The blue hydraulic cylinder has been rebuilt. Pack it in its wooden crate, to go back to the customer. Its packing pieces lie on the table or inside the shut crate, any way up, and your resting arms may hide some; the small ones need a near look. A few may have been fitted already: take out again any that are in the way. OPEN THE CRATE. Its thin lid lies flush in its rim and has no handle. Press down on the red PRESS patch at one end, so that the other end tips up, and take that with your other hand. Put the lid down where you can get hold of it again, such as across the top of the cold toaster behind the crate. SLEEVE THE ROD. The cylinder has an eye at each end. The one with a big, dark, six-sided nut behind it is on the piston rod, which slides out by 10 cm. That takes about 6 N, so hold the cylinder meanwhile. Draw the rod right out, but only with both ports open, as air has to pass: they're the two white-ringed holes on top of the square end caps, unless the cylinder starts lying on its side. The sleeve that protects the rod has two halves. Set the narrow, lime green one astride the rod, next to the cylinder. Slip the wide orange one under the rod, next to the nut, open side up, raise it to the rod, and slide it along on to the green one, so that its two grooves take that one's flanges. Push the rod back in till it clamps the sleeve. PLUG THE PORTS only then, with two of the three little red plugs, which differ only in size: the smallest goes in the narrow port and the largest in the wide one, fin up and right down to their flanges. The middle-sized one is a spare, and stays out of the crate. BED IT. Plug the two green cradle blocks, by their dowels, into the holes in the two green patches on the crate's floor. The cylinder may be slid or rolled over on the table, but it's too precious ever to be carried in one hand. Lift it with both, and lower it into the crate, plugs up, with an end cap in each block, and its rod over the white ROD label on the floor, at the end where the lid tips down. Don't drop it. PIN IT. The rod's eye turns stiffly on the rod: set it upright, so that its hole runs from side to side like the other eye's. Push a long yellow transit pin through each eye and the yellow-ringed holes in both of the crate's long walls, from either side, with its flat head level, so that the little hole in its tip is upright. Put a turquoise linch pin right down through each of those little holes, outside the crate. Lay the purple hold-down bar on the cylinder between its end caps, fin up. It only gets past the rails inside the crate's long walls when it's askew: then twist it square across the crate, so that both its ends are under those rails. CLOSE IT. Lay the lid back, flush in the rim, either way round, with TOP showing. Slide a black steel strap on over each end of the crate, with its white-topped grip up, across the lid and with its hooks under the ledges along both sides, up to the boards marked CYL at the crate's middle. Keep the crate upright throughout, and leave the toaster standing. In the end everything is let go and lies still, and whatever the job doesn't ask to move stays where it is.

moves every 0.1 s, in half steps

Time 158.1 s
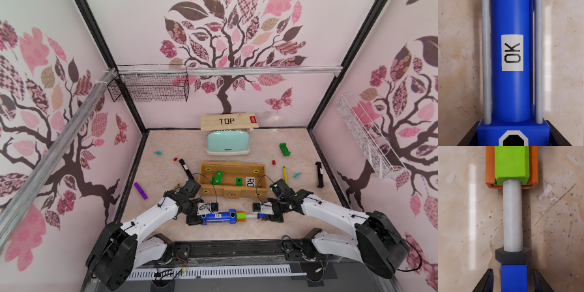C550 R551714319454589499497499600037 L483711316541591501505499400054

R502500501500500500471
R500500500500498500471
R500500500499498502486
R500500500499500502491
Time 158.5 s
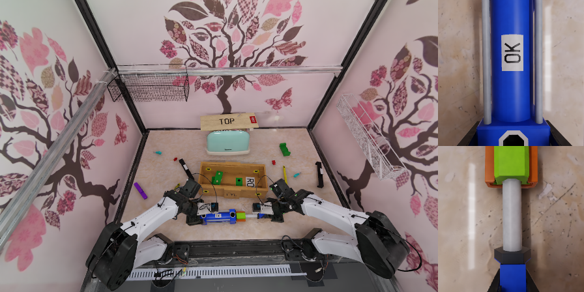C550 R552715319454589500496498600018 L483711316541591501505499400054

R498500499497500500491
R498500499497500500491
R476498501499502502490
R455498504499504502490
R455498507499506502490
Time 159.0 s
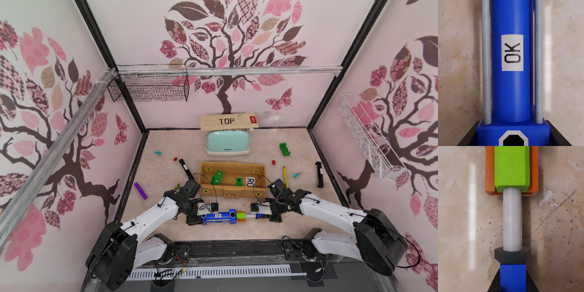C550 R549715319454589499496499600018 L483711317541591501504499400054

R454498506
R457498501502504501490
R457498501502502501490
R467500501
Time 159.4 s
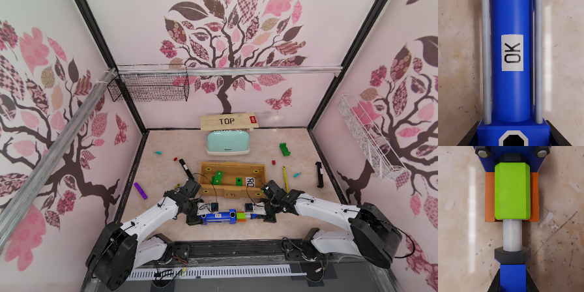C550 R543715319454589499496499600018 L483711317541591501504499400054

R472500500
R473500501
R472500500
R476500501
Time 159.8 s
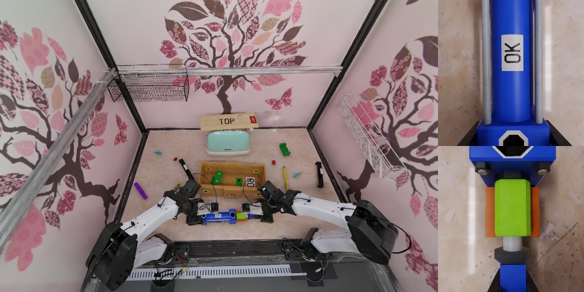C550 R540715319454589500496499600018 L483711317541591501504499400054

R476500501
R476500501
R476500501
R482500500
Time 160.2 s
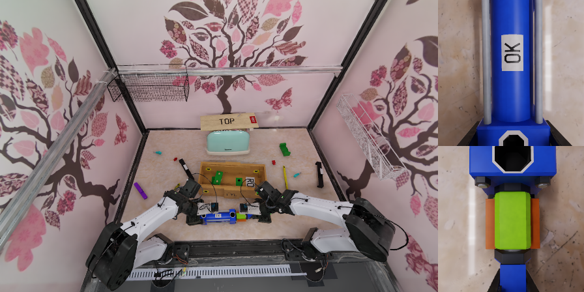C550 R538715319454589499496499600018 L483711317541591501504499400054

R486500501
R489500501
R489500501
R489500501
R489500501
R489500501
R489500501
R489500501
R489500501
R489500501
R492500501
R492500501
R494500498498500499519 L500500500500502497518
